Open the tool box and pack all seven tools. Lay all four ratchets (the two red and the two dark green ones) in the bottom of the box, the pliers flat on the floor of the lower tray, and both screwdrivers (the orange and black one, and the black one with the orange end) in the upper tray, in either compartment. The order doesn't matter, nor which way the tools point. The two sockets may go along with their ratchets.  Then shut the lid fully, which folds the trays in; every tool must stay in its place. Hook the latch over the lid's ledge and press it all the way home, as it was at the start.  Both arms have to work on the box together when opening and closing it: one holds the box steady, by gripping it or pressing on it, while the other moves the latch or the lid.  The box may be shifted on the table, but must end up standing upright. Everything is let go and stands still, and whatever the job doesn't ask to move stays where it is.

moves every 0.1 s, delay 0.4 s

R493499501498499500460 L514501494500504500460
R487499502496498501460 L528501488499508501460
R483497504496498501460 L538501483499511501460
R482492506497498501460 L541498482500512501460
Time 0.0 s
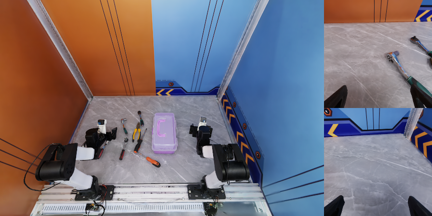C550 R566701381516541590598499482094 L409704379513540591599495488094

R483489506497499501460 L539497483501511502460
R484489505497499501475 L538499483500511502475
R485489505496500502493 L537500482500510502493
R485491504496500502500 L536500482500510502500
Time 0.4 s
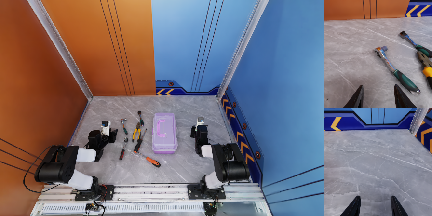C550 R561703381512546588599498487025 L420705375523542588597495477026

R485492504496500502500 L535500483500509502500
R484492503496500501500 L535500483500509502500
R484491504496500501500 L536499483501509502500
R484491504496500501500 L535500483500509502500
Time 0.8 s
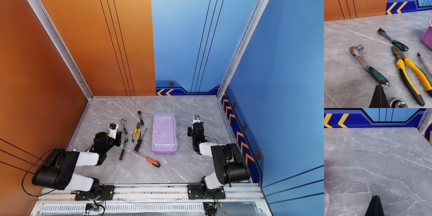C550 R555702382509551586600499491000 L434706369535543583593496463000

R484491504496500502500 L535500484500509502500
R484493503495500502500 L535500484500508501500
R485495503494500501500 L535498486501508501500
R484496504494500501500 L537498488501509501500
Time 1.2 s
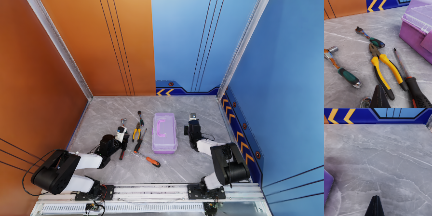C550 R548701383505555583600499494000 L448707362546544577587497450000

R484498503493500501500 L538499490501509501500
R484501502493500501500 L539497492502509500500
R484500502493499500500 L540499493503510499500
R483500503493499500500 L541500494504512498500
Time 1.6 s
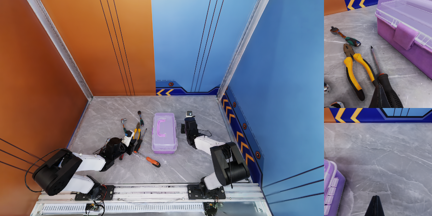C550 R542699384502559581600500497000 L460708355555546570579497439000

R484499503493499500500 L540498497506512497500
R479500510492497500500 L535491494507510496500
R475501516490495500500 L531484491507508495500
R476501522489492500500 L529482490507506495500
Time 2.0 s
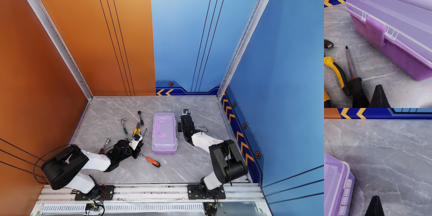C550 R536698385499564577600501500000 L472713350562550560571497430000

R479500522489490501500 L528484492506505496500
R482500523489488500500 L529486500505503496500
R483503526488487499500 L531488507504502497500
R483503527488486499500 L535488509504503496500
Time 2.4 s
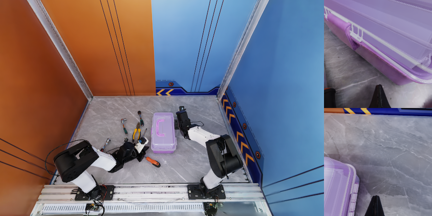C550 R530698391498570571600500503000 L480714344568549554563497422000

R481503525487485499500 L537488508504504496500
R478504518487485499500 L535489505503504497500
R475506513486485498500 L535490503503504497500
R475509505485487496500 L533490501502505497500
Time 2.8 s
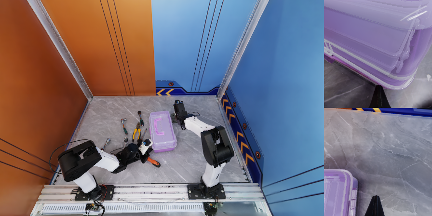C550 R525698401492576564599500513000 L488713344571548552560498420000

R474509499485488495500 L532493500502505498500
R479508494487490496500 L526494500501504498500
R483508490488491496500 L522494500501504498500
R491495489490493497500 L504490498502503498500
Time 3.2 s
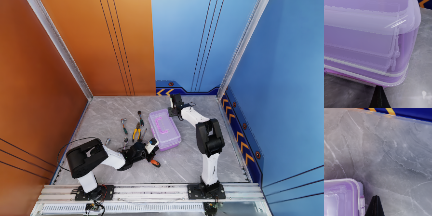C550 R518697410485582556597501525000 L498712344574546549556499417000

R497481491492495498500 L489487495502503498500
R501468493494496499500 L477484492502503498500
R500468481495497499500 L470482503502504498500
R497476467494496498500 L470482518503504498500
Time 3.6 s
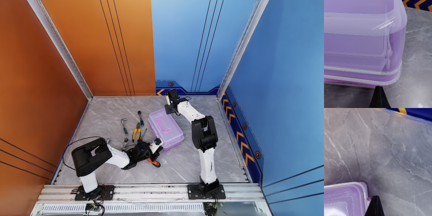C550 R514696412484586549595500531000 L502712344575546547554498416000

R497486458493496497500 L475488523503505498500
R494484451496496497500 L477493519502507500500
R491480450499496498500 L478495516502509500500
R491483450500497498500 L478492517502510499500
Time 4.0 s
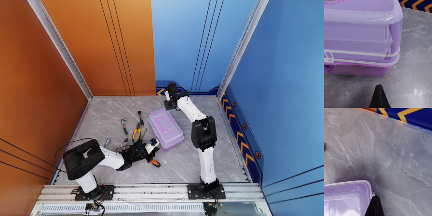C550 R513687410483587546594501533000 L493708345576545547553497415000

R491485452 L478490519503510498500
R493488454501500498500 L481487520504511498500
R494489459501500498500 L485485520505511498500
R496489472 L492486514504510498500
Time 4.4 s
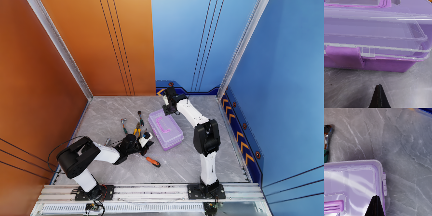C550 R509685395483590541592500539000 L484709354577545545552496415000

R498490477 L499491505503508499500
R500492478 L504495498502507499500
R500493478501502499500 L505496498502505500500
R500491481 L504495500502504499500
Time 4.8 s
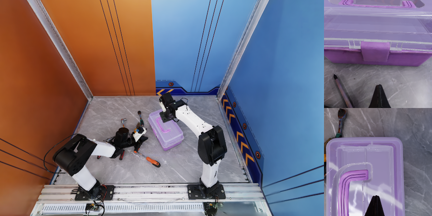C550 R505683382483590540591498542000 L476707361579543543549497413000

R500491484 L503495501502503500500
R502493485501501499500 L503495501502503499500
R503493486 L503495502502503499500
R503494486 L503494502503503499500
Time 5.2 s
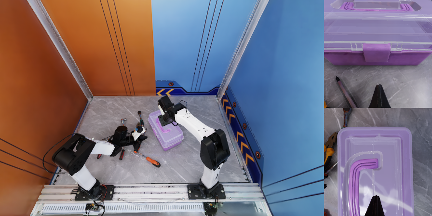C550 R504683376484590540591498542000 L476707360581543540546496411000

R504494486 L503494503503502499500
R504494486 L503494503503502500500
R504494489 L503495503503502500500
R505494492 L503495503503502500500
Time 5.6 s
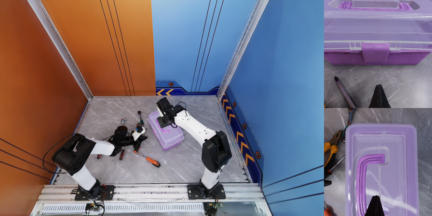C550 R503682373484590540590497543000 L476707360581543539545496411000

R506495494 L503494503502502499500
R506496494 L503494503502502499500
R506496494 L503494503502502499500
R506496494 L503494503502502499500
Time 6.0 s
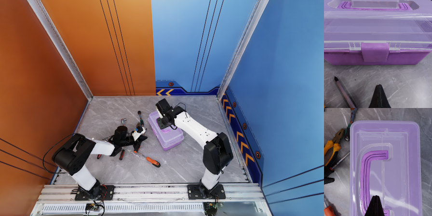C550 R502682371483590541590497543000 L476707360581543539545496411000

R506496494 L503494503502502499500
R506496494 L502495503
R505496495 L501497502
R504497496
R502499498
R501501498
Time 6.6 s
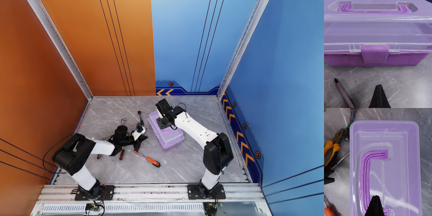C550 R503681371484590541591497542000 L477706360582542539544497410000

R501501499
hold
hold
R499512502500498499500 L504501503500499500540
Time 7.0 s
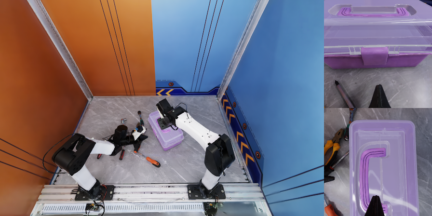C550 R504680370484590541591497541000 L477705361582542538543497410000

R497523504500496499500 L508501506500499500540
R496528505500496499500 L512501508500498500540
R495526508501496500500 L513501510500497500531
R494523509502496501500 L515501509500497500523
R494526507502496501500 L514501510500496500508
R494520506501497501500 L515501511501496500500
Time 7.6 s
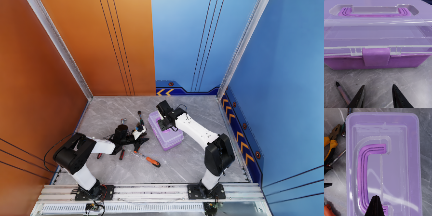C550 R505686369486591539591496542000 L478706362582542538543498410047

R494513506501497501500 L515502510501496500500
R495511505 L513501509501496500500
R496511503 L510501508501496499500
R496511502 L509500508501497499500
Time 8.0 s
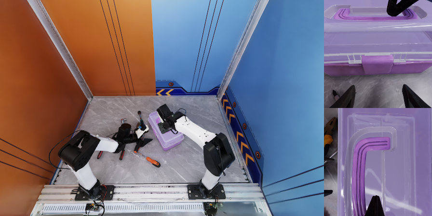C550 R504690370485590541590495543000 L482706365582543538544497410070

R496511502 L509500508501497499500
R496511502 L511500507501497499500
R497511503 L511500506502498499500
R497511502 L509500505502498499500
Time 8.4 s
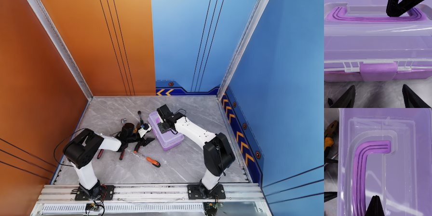C550 R504690370484589542590496544000 L485708367581544539544497410070

R497511502 L506499504502497499500
R497511501 L504497503502497499500
R498511501 L504496503502498499500
R498511501 L504496502
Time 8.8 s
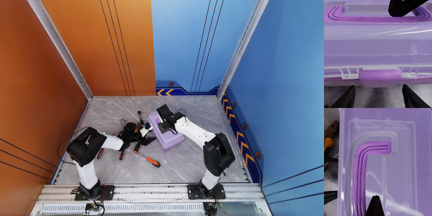C550 R504690370484589542590495544000 L487709368581544539544497410070

R498511501 L504497502
R498511501 L503497502
R498511501 L503497502
R499511500 L503497502
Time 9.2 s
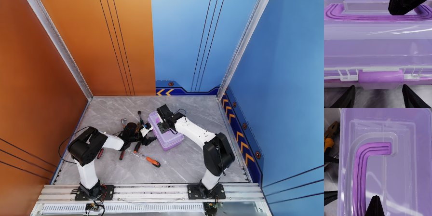C550 R504690371484589543590495544000 L488709368581544539545498411070

R500511499497499499500 L503497502
R501511498497500499500 L503497502
R501511497496500499500 L503497502
R502511497496500499500 L503498502
R502511497496500498500 L501499501
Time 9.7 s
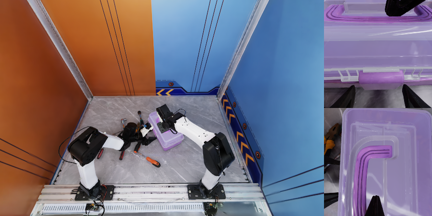C550 R503690371483588544589495545000 L488709368581544539545498411070

R502511497496500498500
R502511497496500498500
R502511497496500499500
R502511497496500498500
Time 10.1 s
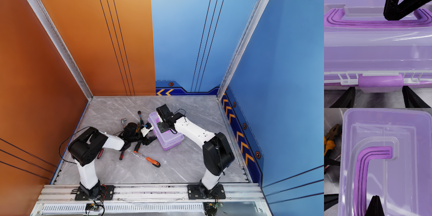C550 R503690372483588544589495545000 L488709369581543541546499411070

R502512497496500499500 L501501499499499500493
R502514497496500498500 L502501498499500500493
R502514496496500498500 L502501498499500500486
R502514496496500498500 L501501498500500500486
R503514495496500498500 L500501499500500500486
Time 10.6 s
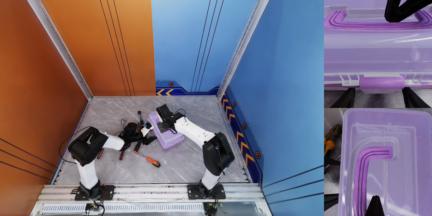C550 R503690372482588544589495545000 L488708369581542541546499411067

R503514495496500498500 L500501499500500500486
R503514495496500498500 L499501499498500502486
R503514494495500498500 L498501498497500504486
R504514494495500498500 L496501498496500507493
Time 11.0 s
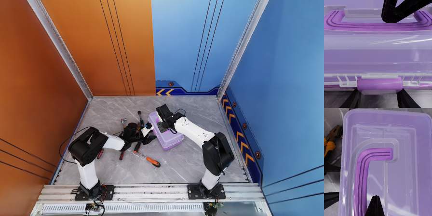C550 R502690372482588544589496545000 L489708369581542541546498411048

R504514494495500498500 L495501497494500511493
R504514494495500498500 L494500496493500513493
R504514493495500498500 L492500495492500515490
R504514493495500497500 L492499494492499514490
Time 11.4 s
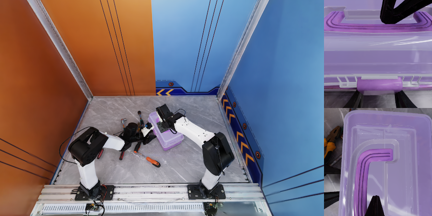C550 R502690372482588545589496545000 L489708369580543541546498411046

R504514493495500497500 L491498494493499513490
R504514493495500497500 L491497494495499509490
R504514493495500497500 L491496493497500505490
R504514493495500497500 L492496494500500500490
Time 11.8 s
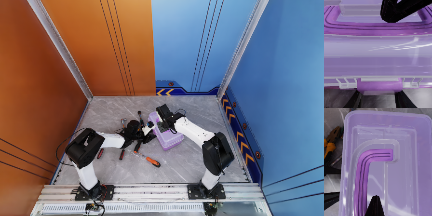C550 R502690373482587545589496545000 L489708369575554538546498411046

R504514493495500497500 L493497495501500496490
R507512496495500498500 L494497495504500491490
R510510499495500498500 L495497494507500486490
R513509500495500498500 L496498495505500489490
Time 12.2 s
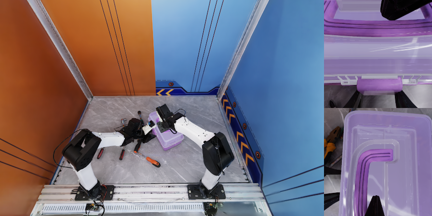C550 R502690373482587545589496545000 L487708368572559536546498411046

R515508502495500497500 L497499497503500493490
R518505503496499497500 L498500498501501497490
R521501504496498497500 L498501497
R524496505496497498500 L498500497
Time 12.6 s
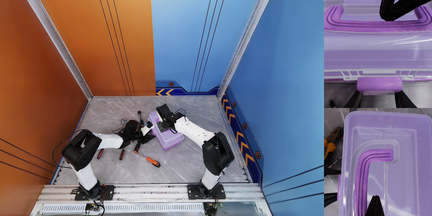C550 R502690373480588544589498545000 L486707367577550540547499412046

R527491506497496499500 L498502496
R529487507498494501500 L497504495
R532482510500493502500 L496507495
R537479513502491504500 L495510494498501502490
